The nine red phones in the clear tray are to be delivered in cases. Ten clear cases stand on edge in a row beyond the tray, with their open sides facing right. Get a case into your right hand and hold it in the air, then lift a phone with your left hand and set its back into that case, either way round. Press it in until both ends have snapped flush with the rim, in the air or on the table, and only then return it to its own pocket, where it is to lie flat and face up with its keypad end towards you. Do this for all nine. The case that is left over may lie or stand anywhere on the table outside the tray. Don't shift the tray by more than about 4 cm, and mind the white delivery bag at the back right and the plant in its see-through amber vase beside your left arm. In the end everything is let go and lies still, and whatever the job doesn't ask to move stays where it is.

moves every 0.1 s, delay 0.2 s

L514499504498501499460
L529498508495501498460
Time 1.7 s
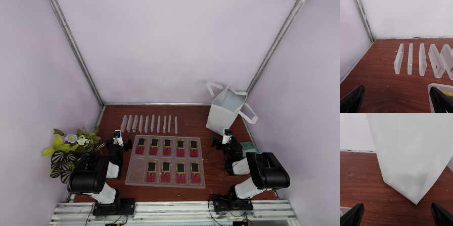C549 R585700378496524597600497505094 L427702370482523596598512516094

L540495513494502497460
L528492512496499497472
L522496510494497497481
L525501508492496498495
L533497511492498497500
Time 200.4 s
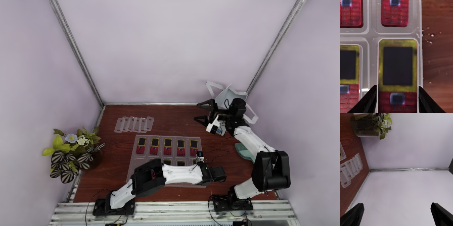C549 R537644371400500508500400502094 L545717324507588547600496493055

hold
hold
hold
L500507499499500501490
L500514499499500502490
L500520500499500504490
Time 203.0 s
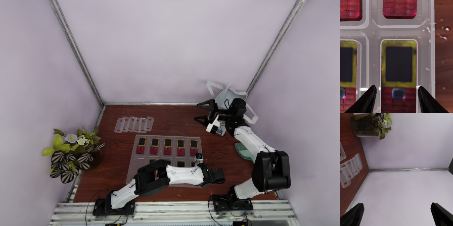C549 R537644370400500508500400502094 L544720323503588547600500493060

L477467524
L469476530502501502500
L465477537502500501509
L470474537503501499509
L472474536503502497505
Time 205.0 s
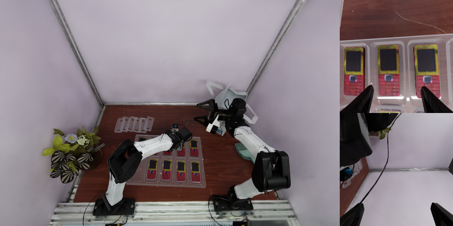C549 R537644370400500508500400502094 L507708364496587548599509491069

L477477534506503497500
L480476530506502497500
L481477531507502497500
L482477532507503497500
L479477537507503498500
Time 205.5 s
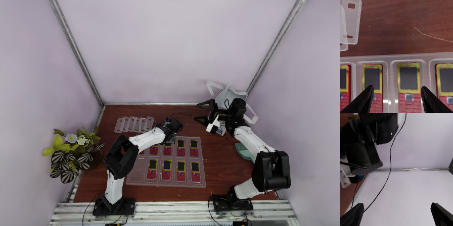C549 R537644370400500508500400502094 L496708375495587549599512490069

L482478533507502498500
L484479535507503498500
L484482536506503498500
L479484541506503499500
L482484535506502499500
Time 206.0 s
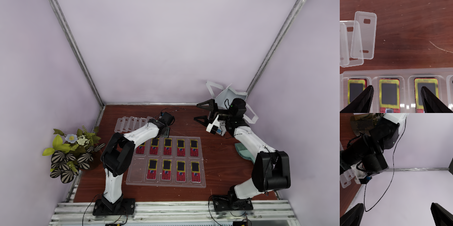C549 R537644370400500508500400502094 L487706384494586551598514488069

L483483535506503499500
L484482536506503499500
L479482541507503499500
L481482535507502499500
L481484534507502499500
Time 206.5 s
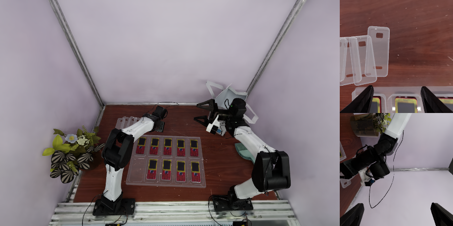C549 R537644370400500508500400502094 L478707396493586551598516487069

L483484535507503500500
L482484537507503499500
L482484533507502499500
L490490523506502499500
L499494515505502499500
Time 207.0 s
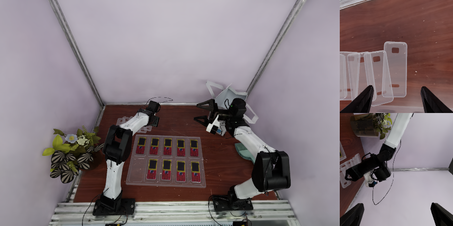C549 R537644370400500508500400502094 L468708407491585552597518486069

L503497511505502499500
L503496510505501499500
L503495509505501498500
L502496508504500498500
L502498507504500499500
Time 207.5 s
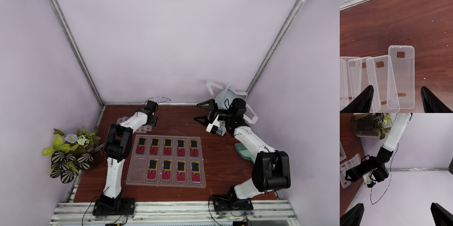C549 R537644370400500508500400502094 L466712410491585552597520485069

L501499506503500499500
L501499505504500499500
L501496505504500499500
L501493505504500499500
L501490507504500498500
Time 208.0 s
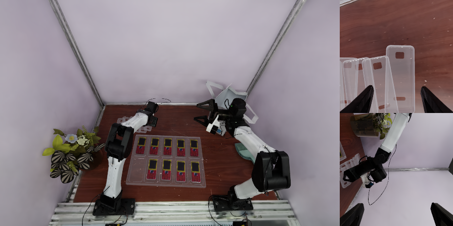C549 R537644370400500508500400502094 L466715410490586551597520484069

L501489507505500498500
L501489507505500498500
L501489507505500498500
L501490505504500499500
L500491503
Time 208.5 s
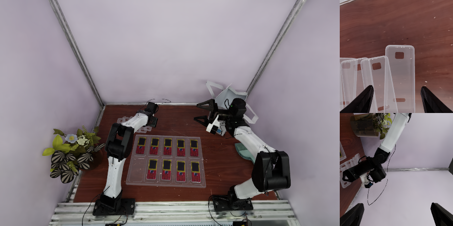C549 R537644370400500508500400502094 L466715410491585552597520484069

L500492502
L500492501
L499492501
L499493500
L500493500
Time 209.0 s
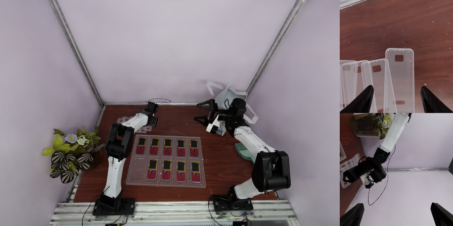C549 R537644370400500508500400502094 L466715411491584553597520485069

L500493500
L500493501
L500495501
L500498501
hold
hold
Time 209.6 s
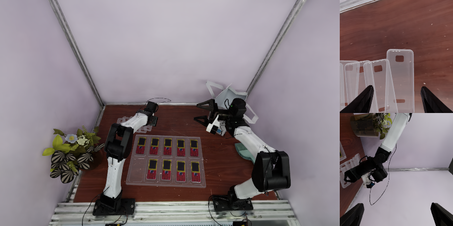C549 R537644370400500508500400502094 L466713411492584554597520485069

L499508500498500500500
L498514499497500501500
L498515499497500501500
L498519498496500501500
L497523498495500501500
L497525497494500502500
L497528497494500502500
L498529496494500502500
L498530496494500502500
L498530496493500502500
L498531496493500502500
L498529496494500502500
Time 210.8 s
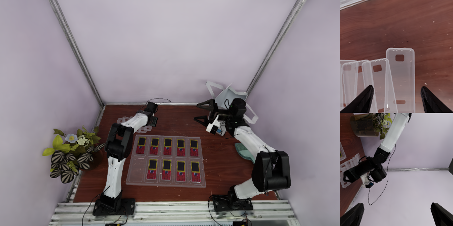C549 R537644370400500508500400502094 L466715411491584553597520485069

L498524497495500501500
L498521497495500501500
L498521497495500501500
L498520497495500501500
L498520497495500501500
L499518498496500501500
